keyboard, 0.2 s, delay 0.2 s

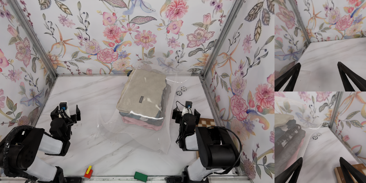R 275 773 500, 26 27 93, 97 -7 -25, 97. L -394 734 492, -22 9 97, 96 19 20, 96. Camera 876, -1 77 64, 100 1 0

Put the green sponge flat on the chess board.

R> a4 r6 s10 k1 q2 x40 L> x46
